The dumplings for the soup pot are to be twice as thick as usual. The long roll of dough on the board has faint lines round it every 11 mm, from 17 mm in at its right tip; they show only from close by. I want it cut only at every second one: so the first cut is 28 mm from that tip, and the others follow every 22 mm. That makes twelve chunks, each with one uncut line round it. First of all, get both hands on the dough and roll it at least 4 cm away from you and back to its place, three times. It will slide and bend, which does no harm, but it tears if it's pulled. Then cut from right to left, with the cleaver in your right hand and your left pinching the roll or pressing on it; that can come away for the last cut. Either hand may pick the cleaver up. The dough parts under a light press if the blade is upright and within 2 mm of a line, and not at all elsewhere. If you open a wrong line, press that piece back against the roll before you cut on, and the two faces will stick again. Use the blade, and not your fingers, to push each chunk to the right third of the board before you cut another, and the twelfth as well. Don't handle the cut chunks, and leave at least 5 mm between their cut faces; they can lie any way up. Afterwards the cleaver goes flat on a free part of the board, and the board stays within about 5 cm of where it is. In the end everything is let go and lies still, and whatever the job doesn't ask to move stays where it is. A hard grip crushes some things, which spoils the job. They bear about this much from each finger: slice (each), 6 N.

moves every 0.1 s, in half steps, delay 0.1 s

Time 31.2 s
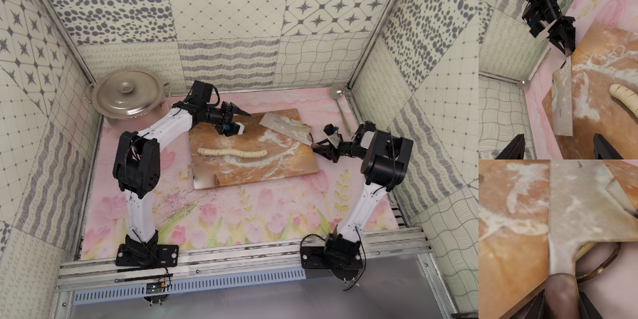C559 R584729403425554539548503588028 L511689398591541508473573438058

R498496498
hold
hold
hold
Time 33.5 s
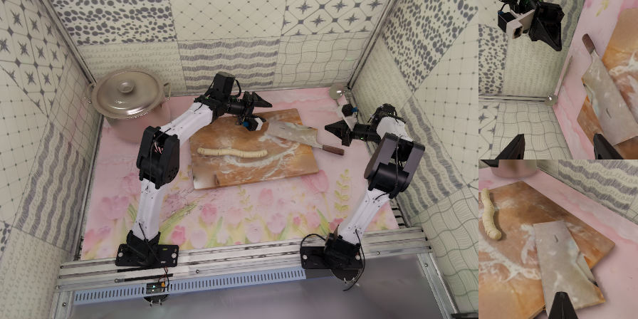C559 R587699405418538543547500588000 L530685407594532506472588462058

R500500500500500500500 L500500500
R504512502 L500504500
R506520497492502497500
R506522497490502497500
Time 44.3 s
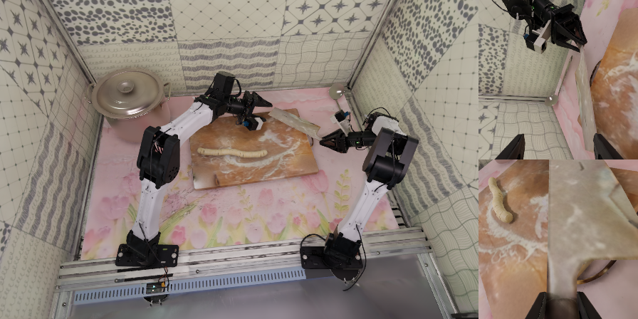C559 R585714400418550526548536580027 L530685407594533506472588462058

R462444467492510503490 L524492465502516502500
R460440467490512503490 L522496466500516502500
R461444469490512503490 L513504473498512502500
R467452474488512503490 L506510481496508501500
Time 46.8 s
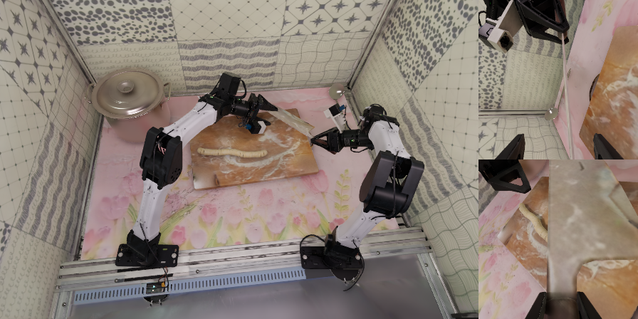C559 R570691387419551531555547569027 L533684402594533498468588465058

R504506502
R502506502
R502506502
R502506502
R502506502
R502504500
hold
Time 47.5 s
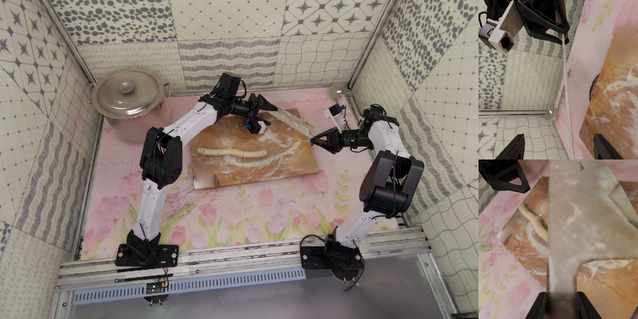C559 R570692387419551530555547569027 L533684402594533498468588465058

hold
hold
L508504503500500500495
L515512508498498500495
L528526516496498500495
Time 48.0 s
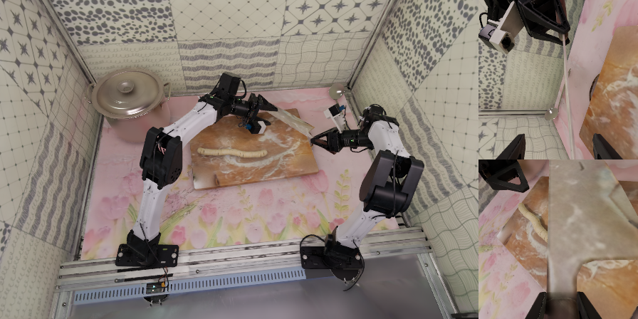C559 R570692387419551530555547569027 L533684402594533498469588465055

L540534523496498500495
L540530521
L536522520
L530510520
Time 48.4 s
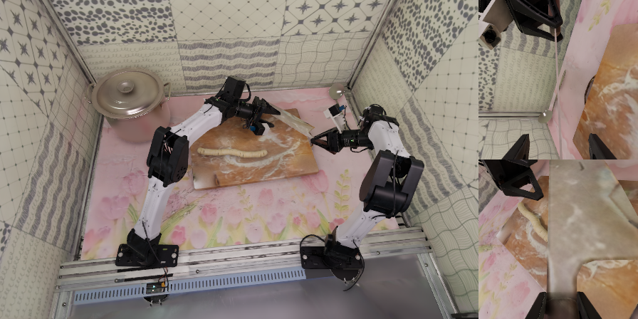C559 R571692387420551530556547569027 L538691403594534496467586462050

L527502523502496496500
L526504521
L524508519
L520506515
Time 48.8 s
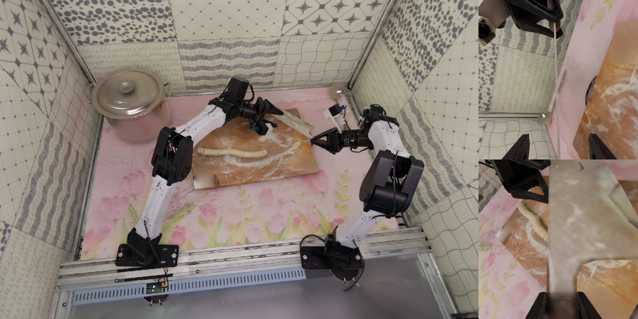C559 R571692387420551530555547569027 L541692405594533496468587461050

L518504514
L520504515
L522504517
L520506517
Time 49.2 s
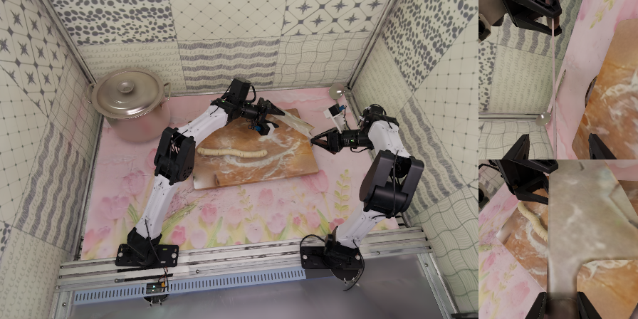C559 R571692387420551530556546569027 L542694406595532496469587461050

L516504514
L511500511
L509498511
L509496509
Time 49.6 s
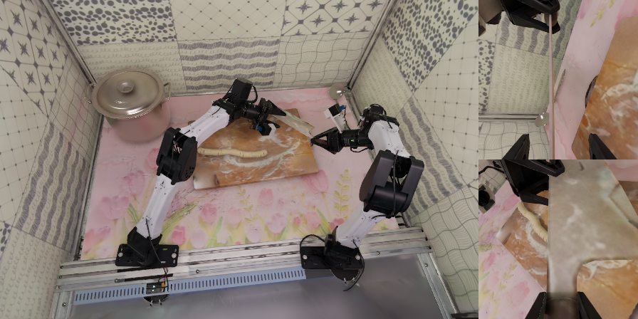C559 R571692387420551530556546569027 L543695406595532496469587461050

L509496509
L507498509
L505500505
L503502504
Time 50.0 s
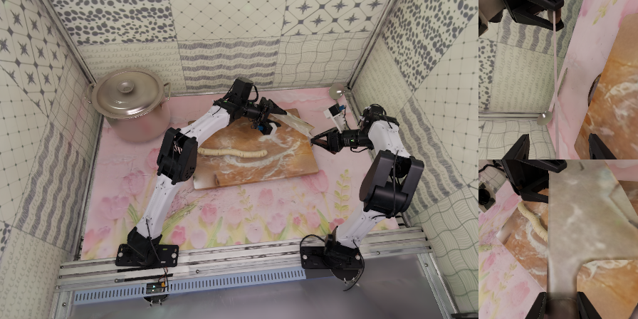C559 R571692387420551530555547569027 L544694407595532497469587462050

hold
hold
hold
hold
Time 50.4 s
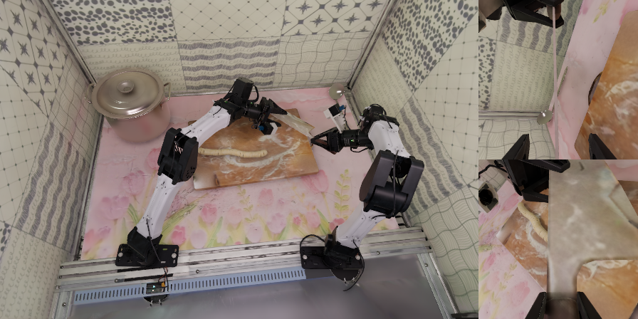C559 R571692387420551530555547569027 L544694408595532498469587462050

hold
L500498498498500500460
L500498498498500500460
L500498498498500500467
L500498498500500500488
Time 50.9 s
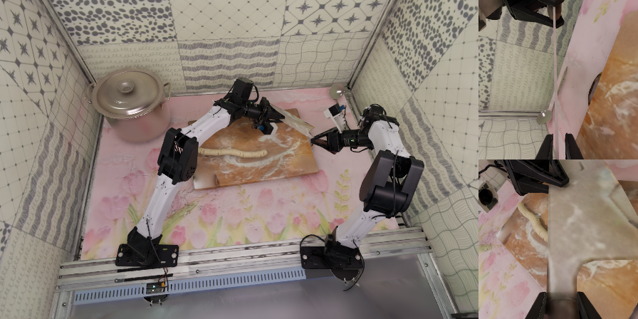C559 R571692387420551530556547569027 L544694408595532498470587461003

hold
hold
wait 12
R500500502500500500534
R500500500500502500534
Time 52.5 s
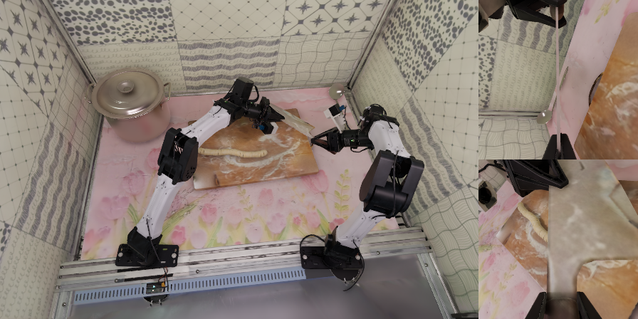C559 R571692387420551530556546569031 L545694408595532498470587461003

R500500500498502500529
R500508496 L502476502
R500510496494502497500 L505462507501500490497
R500510496494502497500 L505462507501500490497
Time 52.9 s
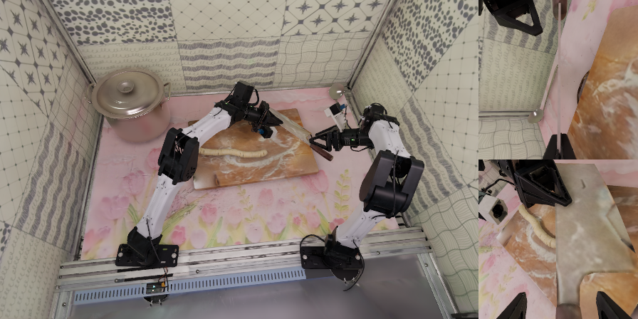C559 R570691388419550531555545570060 L544699407593537498465585461003

R500508496494502497500 L505464507501500490497
R509500495494500497500 L503466506501502490497
R516492498492500497500 L502472502501502492497
R526478499493500493500 L500482500501502494497
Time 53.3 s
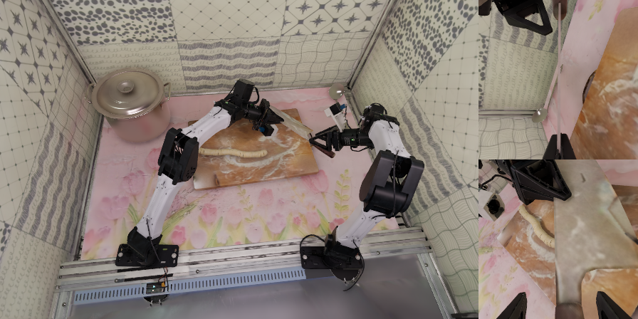C559 R570690387419550531555547569060 L545695408594534499468587461003

R534470502495498489500 L500496496
R527482497500500484500
R515496492503500478500
R494510485512502469500 L498504498
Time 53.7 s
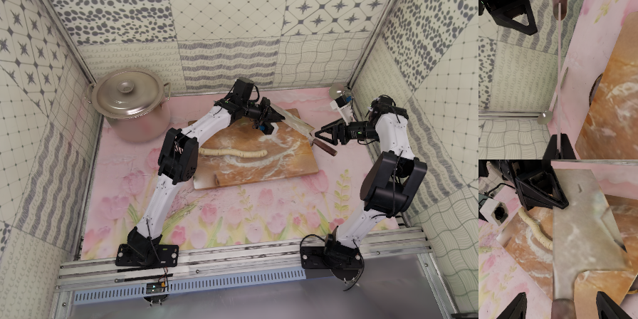C559 R574684389422553533558541571060 L545694408595532498470587462003

R484506484523504462500 L498506498
R473504489531504457500 L498504498
R475504503538506456500 L498504498
R482510512538510454500
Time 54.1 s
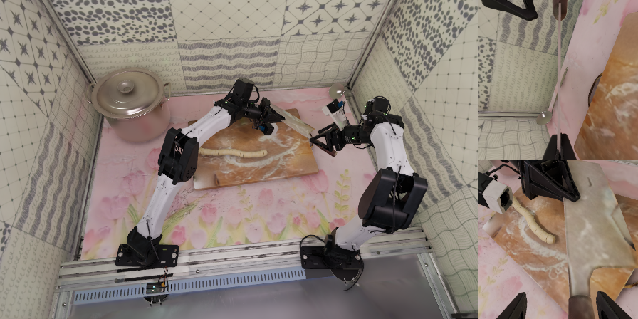C559 R568683383431561539562521576060 L545695407595532498469587461003

R486514516538512454500
R490510519540514454500 L498496502
R491504521542514455500 L498496500
R495504526544514455500 L498496500
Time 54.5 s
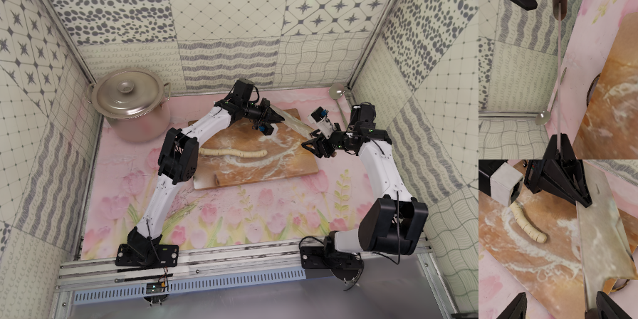C559 R561685380444566551563494577060 L545695407595532498469587461003

R499502528544514455500
R504506533546516455500 L500494502
R508506535546516455500 L500494500
R512504538548516455500 L500494500
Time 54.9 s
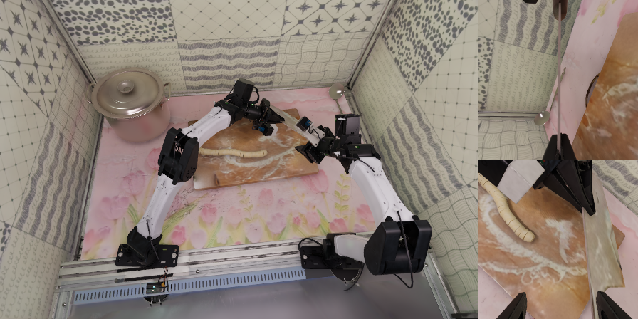C559 R557687380458565563560468573060 L545696407594533497469586461003

R513500540550516454500 L500494502
R513496540552516454500 L500494502
R513492538554516454500 L500494502
R513486538554516456500 L500494500
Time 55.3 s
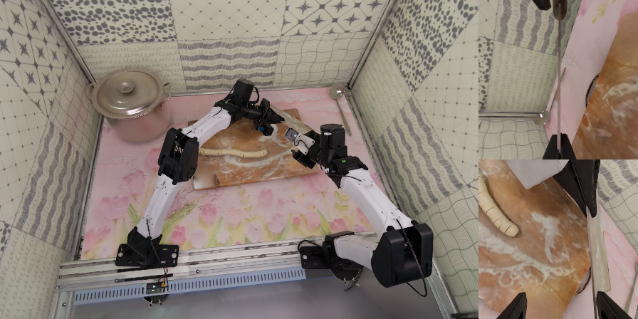C559 R555692381472560575551444565060 L545696407594533497469586461003

R513482538553514458500 L500494500
R516474536544514467500 L500494500
R516472532544514469500 L500494502
R512476530544514467500 L500494502
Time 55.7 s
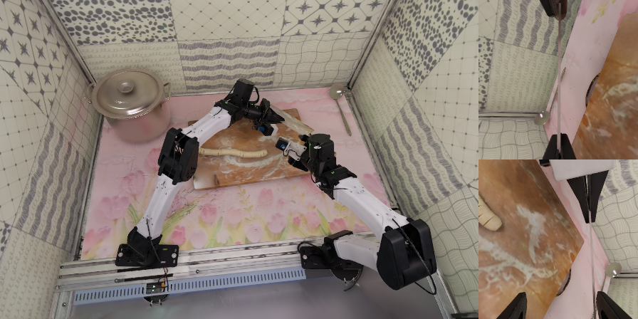C559 R554693383481550585540425553060 L545696407594533497469586461003

R509484525540512471500 L500494502
R509486523533512474500 L500494500
R513478524526512483500 L500494500
R514476520521512491500 L500494502
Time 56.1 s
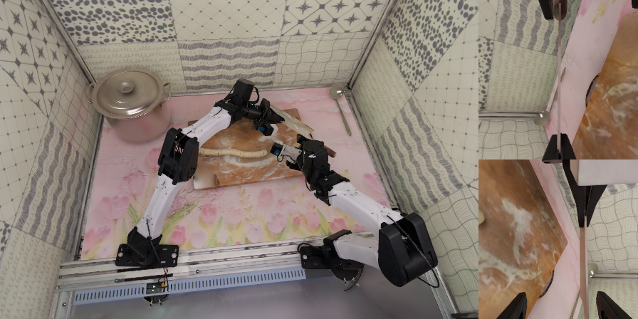C559 R553694384487541590530415543060 L545696407594533497469587461003

R512480516517510494500 L500494502
R511490511511508495500 L500494500
R509494509508508497500 L500494500
R509496509506508497500 L500496502
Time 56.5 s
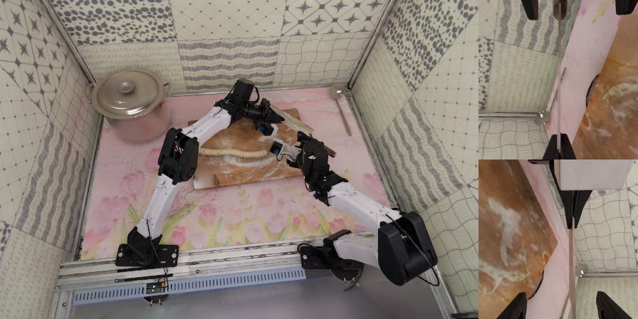C559 R554692385490537592529412538060 L545695407594533497469587461003

R507498507506506499500 L500496502
R505498505
R504496502
R502496502
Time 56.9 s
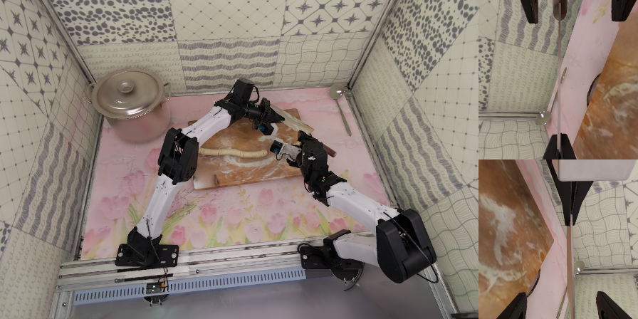C559 R555692386492534594529411535060 L545695407595533497469587461003

hold
hold
hold
hold
R503504506498500500490
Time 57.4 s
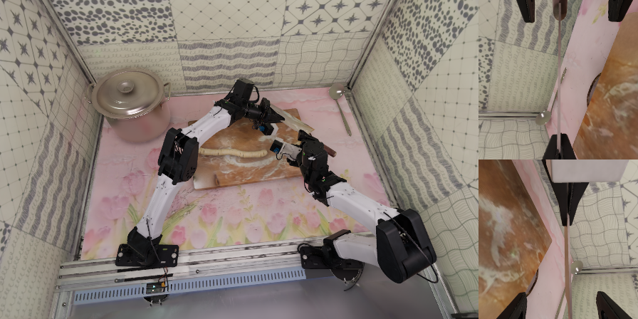C559 R555692386492534594530411535060 L545695407595533498469587461003

R506506515498498500490
R510508529500496500495
R512502538
R504494535504494500500
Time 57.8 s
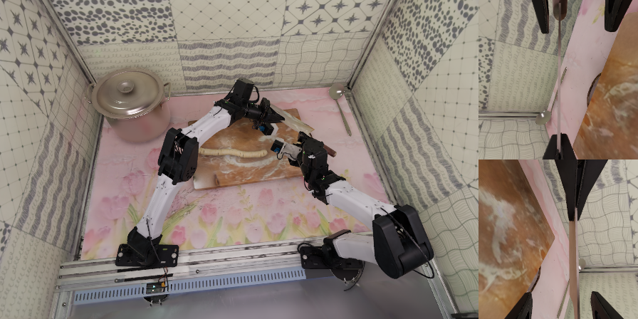C559 R558696389494537593529412537051 L545695407595533498469587461003

R498484532508492503500
R496474534510490503500
R498472534510492503500
R496474530508492503500
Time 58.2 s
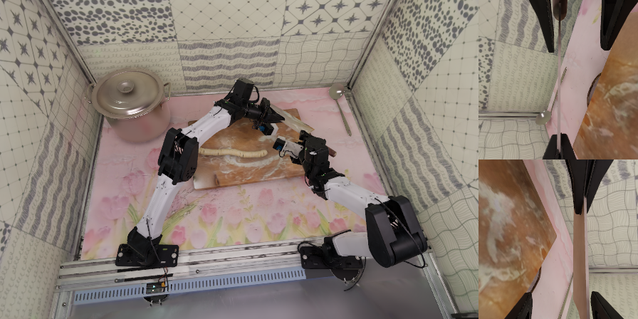C559 R559698393493537593528412538051 L545695407595533498469587461003

R493476525508492503500
R495478526508494503500
R497480526508494503500
R497480526508494503500
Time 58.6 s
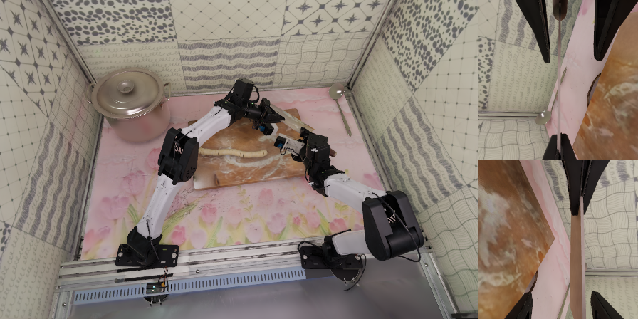C559 R560698395492537593527411537051 L545695407595533498469587461003

R498476520506494503500
R494474515505494505500
R493474511505496505500
R493480509506496503500
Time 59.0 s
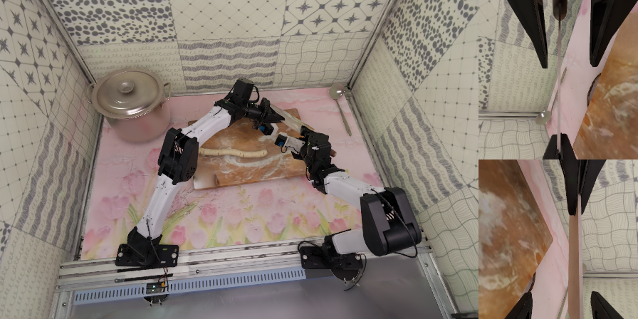C559 R560698397491536593527411537051 L545695407595533498469587461003

R493480509506496503500
R493480509506496503500
R495482507
R497488506
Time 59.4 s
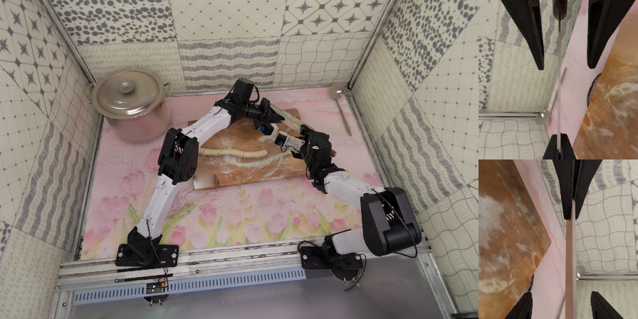C559 R559696397489534593528411536051 L545695407595533498469587461003

R500496502
hold
R500500500498500500460
R500502500498502500460
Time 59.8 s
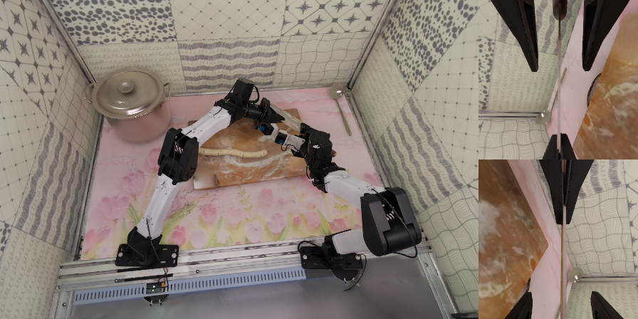C559 R559695398489533594528411535032 L545695407595533498469587461003

R502502500498502500469
R502504498498502500489
R502504498
R500504498
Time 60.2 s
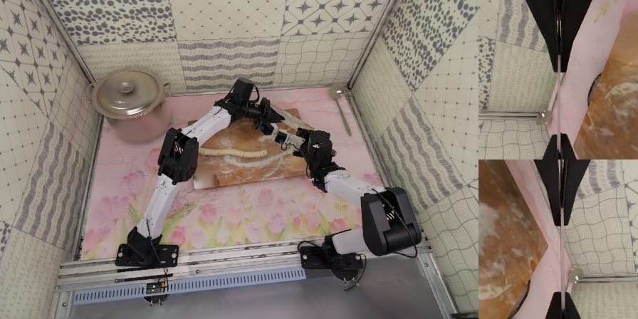C559 R559695398488533594529411535003 L545695407595532498469587461003

R500504498
R502504498
R504504499
R504504499
R504504499
R504504499
R504504499
R502504498
R502504498
R504504499
R504504499
R504504499
R502504498
R504504499
R502504498 L500502498500500500538
R504504499 L500502498500500500538
L498504500498500502527
R496486503507498507498 L498516500
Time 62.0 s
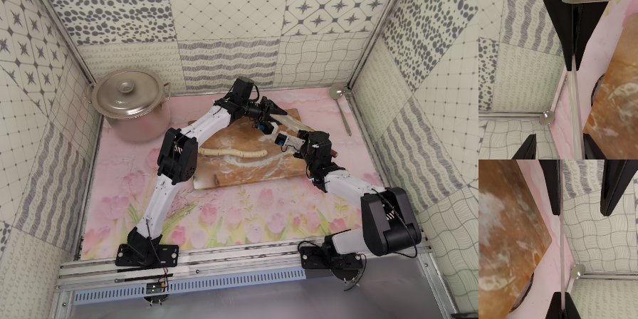C559 R560697397491536593526411538003 L545693407595532498470588462040

R494486503505498507498 L500516500
R492486503505498507498 L500516500
R492486503505498507498 L500516500
R494486503505498507498 L500516500
R496488503505498507498 L500514500
R496488503505498505498 L489510495
R494488503505498505498 L479504491
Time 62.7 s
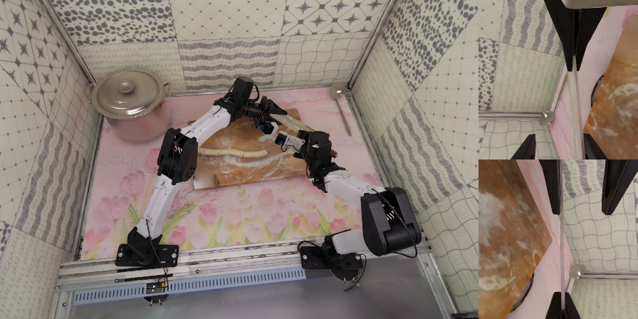C559 R560697397491536593527411538003 L545693407595532498470587462040

R494486503506498503498 L459494477
R495486505506498503498 L437482470
R492488501501502506498 L419478470494494499515
R488492497497504512498 L412480475490490497515
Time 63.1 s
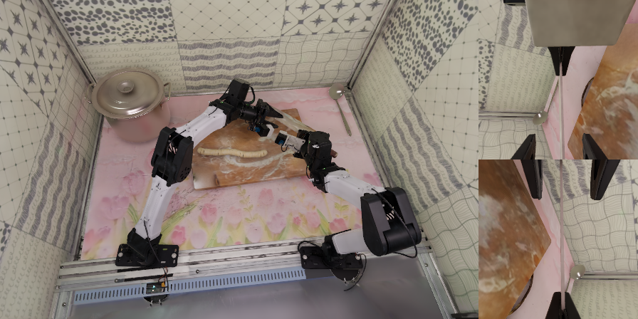C559 R560696397490535593528411537003 L537691402594534497468585458047

R483494492490512519498 L412506481480484498509
R473494487483516524498 L417528486470480498500
R481488490485516520498 L442532493472484499500
R483480488485520524498 L444536493470482500500
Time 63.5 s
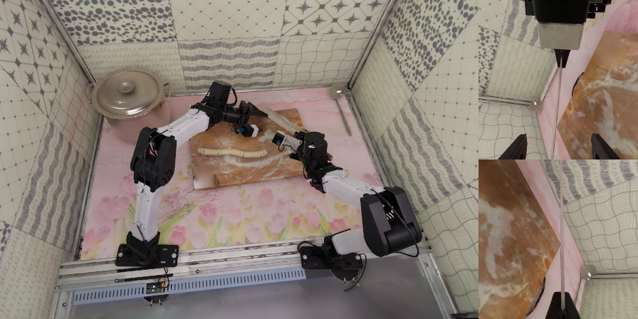C559 R555698395489541591537417542003 L523692399594533502473580446055

R486480484480526528498 L438534492466480500500
R490480487483524522498 L447528489472484499500
R486480484483524524498 L438526494470480498500
R488484480478528528498 L434530492468478498500
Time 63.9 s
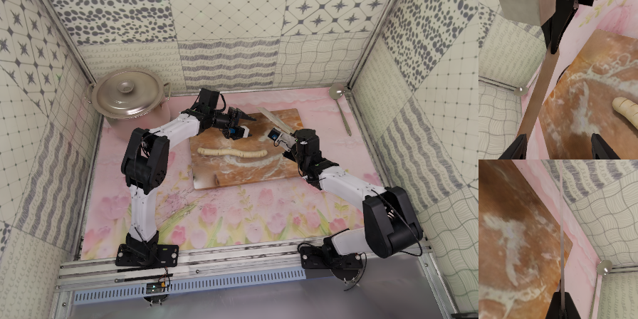C559 R551697394491547588551426545003 L515695399594534506478571433055

R492486481481524522498 L445530487470482498500
R489484478481526524498 L439532490468482498500
R487490476477528525498 L435534490466480498500
R493490479479524520498 L445532487470484500500
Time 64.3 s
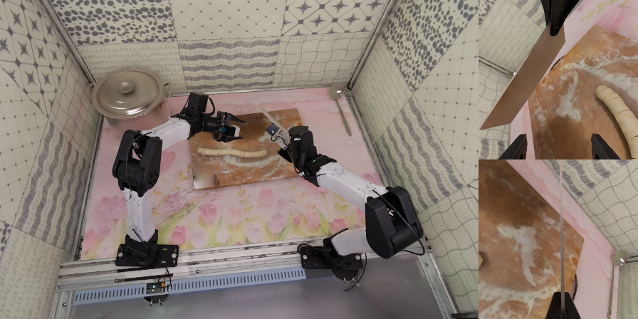C559 R547696392492554584564439546003 L506699397593535510486560421055

R489492478479524524498 L439536487466482500500
R487500476475526523498 L435538484464480500500
R491504479478524517498 L446538479466484500500
R487502478475524519498 L436542480464480500500
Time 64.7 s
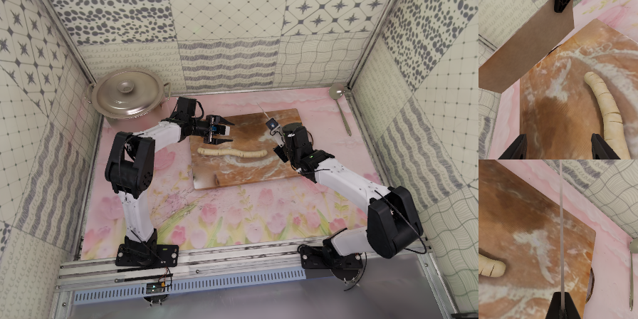C559 R542694389491560580576453544003 L496702397592537514494548413055

R487504474473526523498 L434544478460480501500
R493504477476522517498 L445540475464484500500
R487502474474524519498 L438542478462482499500
R483506472471524523498 L435546474458482499500
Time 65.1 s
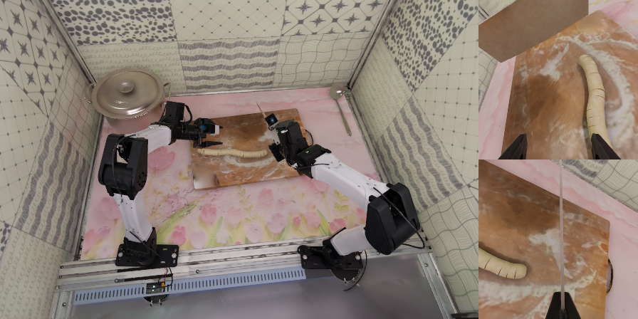C559 R539694387491566575586467540003 L487705397590539518504536407055

R485506474476518517498 L445542471462486499500
R482506470473520521498 L439544470460482501500
R482506468471520521498 L439544468458482499500
R483504472474518517498 L448542467462486499500
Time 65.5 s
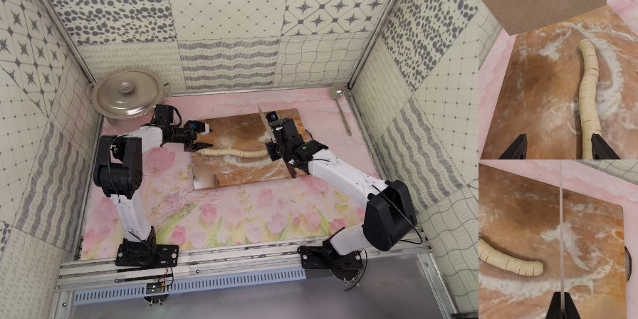C559 R535694385489572569592482534003 L478709396588542521513521403055

R487506474478514515498 L449542470464486500500
R493510475478512511498 L459540469466488500500
R495512475481510508498 L464540467466490498500
R493510479483510506498 L467540470468490498500
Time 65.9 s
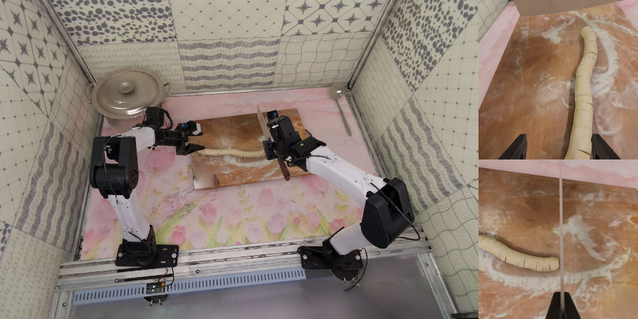C559 R533695384486575564596494528003 L470711395587544523520510403055

R496506481488506503498 L477536471474494499500
R498506486488504501498 L483536472476496499500
R500508486490504499498 L487536472476496499500
R502512486490502497498 L483538474478494499500
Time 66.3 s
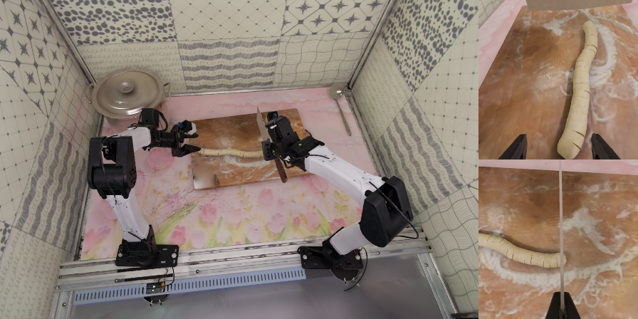C559 R532696383484577562597499525003 L467712395586546523524504403055

R502514486490502497498 L483538476478494499500
R504518486493502495498 L487538476480496498500
R503522488493500493498 L493536477480498498500
R505522489493500493498 L497534477482500498500
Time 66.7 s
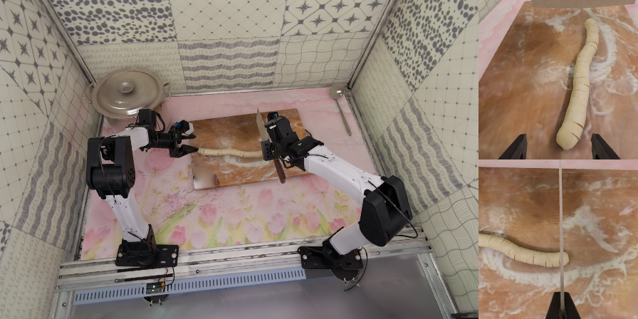C559 R531696383484577562597501524003 L464713394586546524526502403055

R506520487493500491498 L499534478482500498500
R508518487493500491498 L498534480484500498500
R508516487493500491498 L498532482486500498500
R508516487493500491498 L500532482486500498500
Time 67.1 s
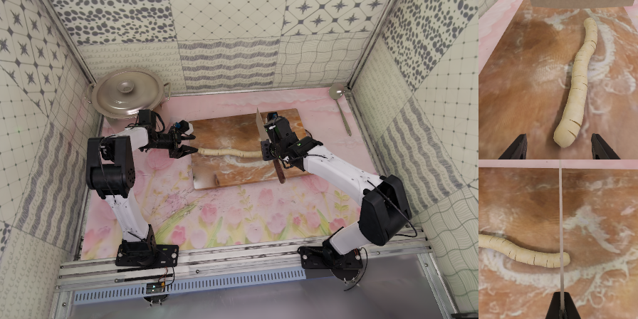C559 R531697383484577562597501524003 L464714394586546523526499403055

R508516487493500491498 L500526484488500499500
R510516487493500491498 L501514490494500499500
R511512489495500493498 L500504496
R511508493497500494498
